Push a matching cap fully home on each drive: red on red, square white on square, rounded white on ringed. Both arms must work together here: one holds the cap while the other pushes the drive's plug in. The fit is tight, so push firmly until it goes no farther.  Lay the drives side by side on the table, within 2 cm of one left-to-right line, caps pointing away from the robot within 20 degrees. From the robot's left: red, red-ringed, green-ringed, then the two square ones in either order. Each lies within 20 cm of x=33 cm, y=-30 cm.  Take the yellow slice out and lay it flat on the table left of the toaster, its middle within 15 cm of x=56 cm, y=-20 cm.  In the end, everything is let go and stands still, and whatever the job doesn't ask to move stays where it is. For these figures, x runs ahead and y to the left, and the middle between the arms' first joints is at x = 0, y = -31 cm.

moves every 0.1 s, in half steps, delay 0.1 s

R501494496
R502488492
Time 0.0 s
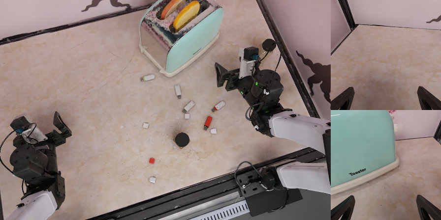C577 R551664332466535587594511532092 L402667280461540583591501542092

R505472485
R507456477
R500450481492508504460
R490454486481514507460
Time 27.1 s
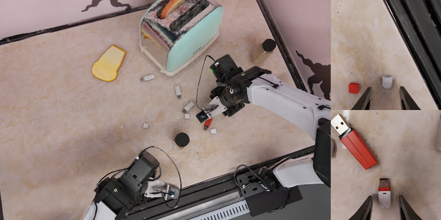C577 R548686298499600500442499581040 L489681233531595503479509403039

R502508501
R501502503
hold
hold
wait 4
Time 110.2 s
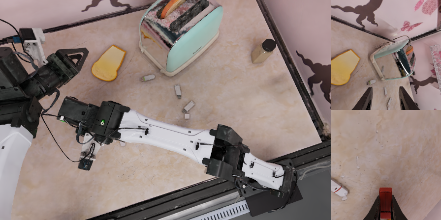C577 R442667270459591497410460516016 L444631319550541576564423500038

R574600458520426441490 L504498499
R573598466510450449490 L504498499
R558588476502470459490
R546570481498486468490
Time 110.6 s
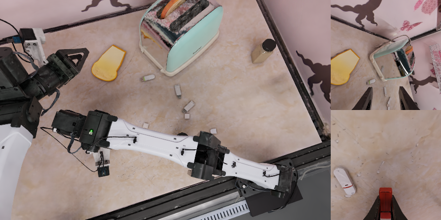C577 R447676266478598499404478480016 L444630319551541576563423499038

R535558482495492475490
R531552480494496479490
R531550480494498479490
R531550480494498479490
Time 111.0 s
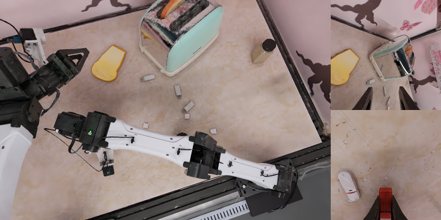C577 R448680266482598499405482476016 L444630319551541576563423499038

R531552480494500479490
R529550482494500479490
R529548482493500481490
R529546482493500481490
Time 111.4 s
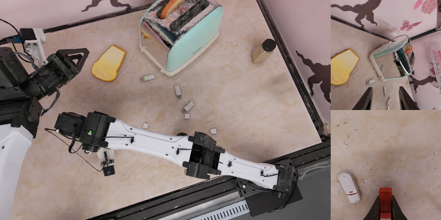C577 R448681266483599499404483476016 L444630319551541576563423499038

R529540480495500482490
R525534481495500484490
R525534481495500484490
R524534482494500486490
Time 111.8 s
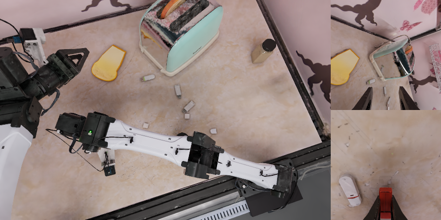C577 R449683266485599499404485476016 L444630319551541576563423499038

R517526486495500488490
R511512491498500493490
R503502497
R501496498
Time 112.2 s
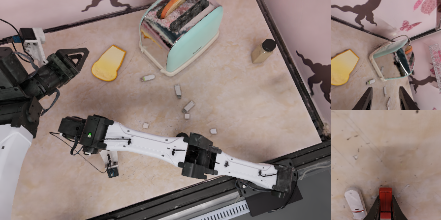C577 R452687264491600497404491475016 L444630319551541576563423499038

R501496498
R501496498
R501496498
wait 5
R501498498499500502520
R501498498499500502520
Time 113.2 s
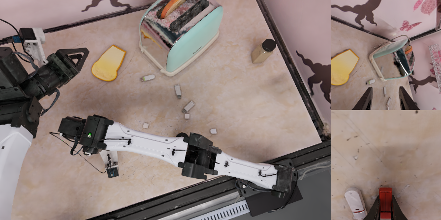C577 R452687264491600497404491475017 L444630319551541576563422499038

R500496500499500502517
R497498503
R497498503
R497498503
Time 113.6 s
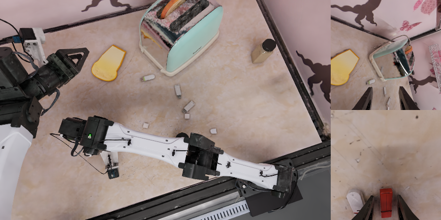C577 R452686263492600497404491475035 L444630319551541576563422499038

R494490505
R494482505501500504500
R491468503501500509500
R492464504501500509500
R484416512504504520500
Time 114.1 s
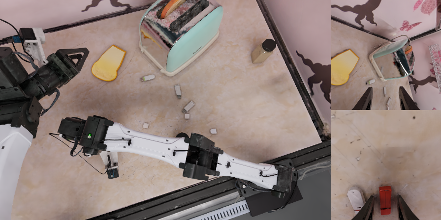C577 R452686263492600497404491475035 L444630319551541576563422499038

R475366519507508532500
R492366560507538532506
R511390600504564526506
R537444642499592516500
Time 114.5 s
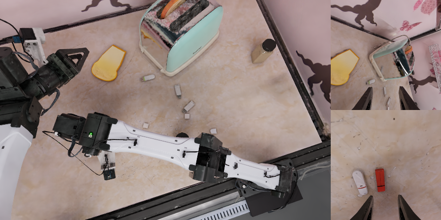C577 R452672265483598499403483482039 L444630319551541576563422499038

R548484666499606510500
R555502666498612508500
R551496659501614511500
R551484650502614515500
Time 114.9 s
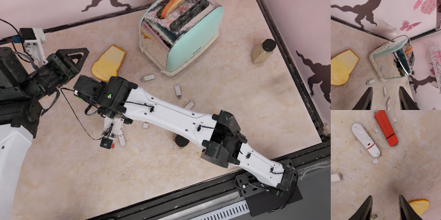C577 R462672289484599505407483532040 L444630319551541576563422499038

R555482651503614516500
R562486649504614514500
R564488650506612514500
R552510623505594510500
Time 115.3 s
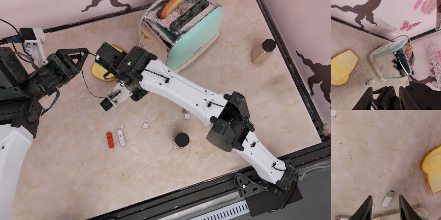C577 R473671311485598513440481577040 L444630319551541576563422499038

R546544594499576502500
R530566551496548492500
R516568522495528490500
R504542508500514494500
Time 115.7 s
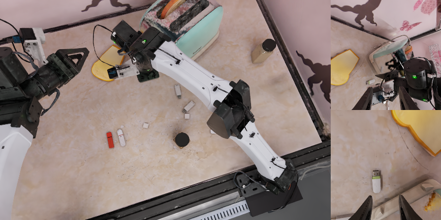C577 R481676325489598517472481594040 L444630319551541576563422499038

R498516506503506499500
R495504509506504500500
R495504509
R495502509506502500500
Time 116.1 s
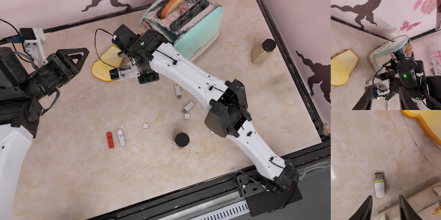C577 R481679325492599515475483595040 L444630319551541576563422499038

R495502509
R493502510
R495502509
R496502505
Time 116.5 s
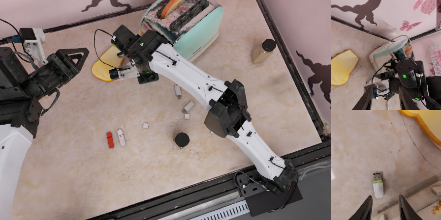C577 R481679325492598517475482595040 L444630319551541576563422499038

R496502505
R497502501
hold
hold
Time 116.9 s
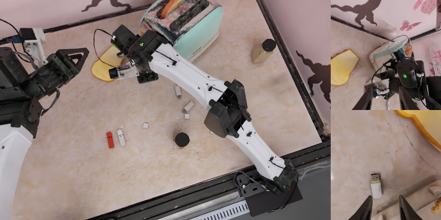C577 R481679326492598518476480595040 L444630319551541576563422499038

hold
hold
hold
hold
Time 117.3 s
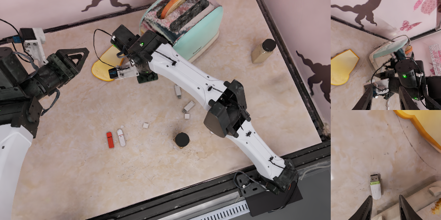C577 R481679326492598518476480595040 L444630319551541576563422499038

hold
R502506494498498499500
R502510488496494499500
R502514482496492499500
R500514479496490501500
R499512483497492501500
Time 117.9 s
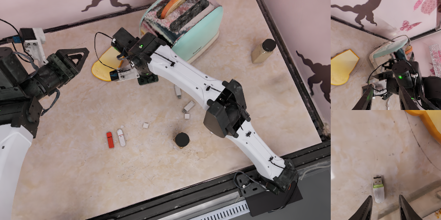C577 R482683324495599516474483595040 L444630319551541576563422499038

R494500492499494504500
R493494496501496504500
R495500496499496504500
R495502496
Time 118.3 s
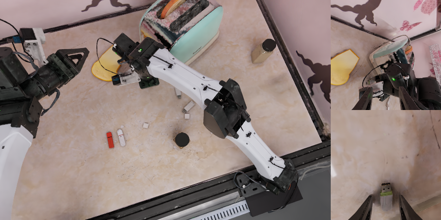C577 R482686323496599515473485595040 L444630319551541576563422499038

R495502494
R495502496
R495502494
R495502496
R495502496
R495502496
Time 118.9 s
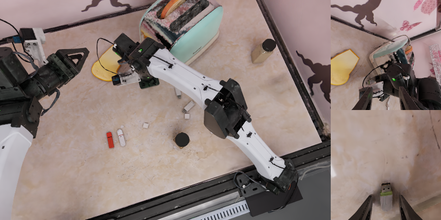C577 R482686323496599515473484595040 L444630319551541576563422499038

R495502494
R495502496
R497502497
R497502497
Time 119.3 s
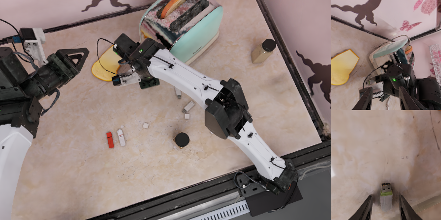C577 R482686323495599515472484595040 L444630319551541576563422499038

R497502497
R499502497
hold
hold
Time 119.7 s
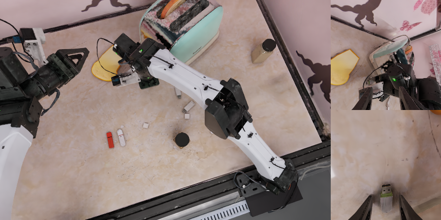C577 R482686323494599515472484595040 L444630319551541576563422499038

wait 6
R501504498499500497465
R501506498499500497465
R504504501501500496483
R505502504501500496490
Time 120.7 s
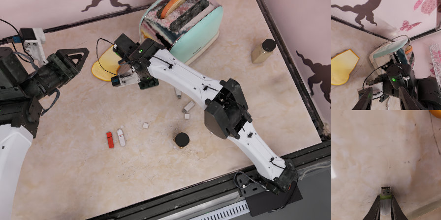C577 R481686322493599513471485595017 L444630319551541576563422499038

R503486505504500499490
R500470506506500502490
R504432495507500504490
R505394485510500507490
R522358450509500505490
